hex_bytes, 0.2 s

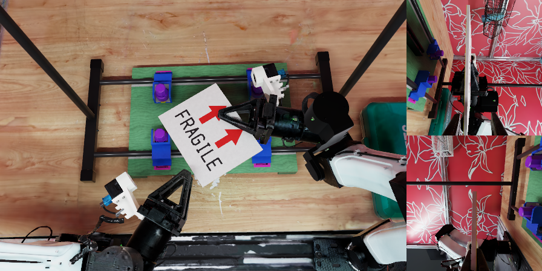R 21 659 263, -99 -1 16, -1 100 1, 4. L -53 649 136, 50 -1 87, -3 -100 0, 29. Camera 846, -3 95 32, 100 3 0

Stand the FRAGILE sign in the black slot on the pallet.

800800800800800800FFF801803805800800800B05
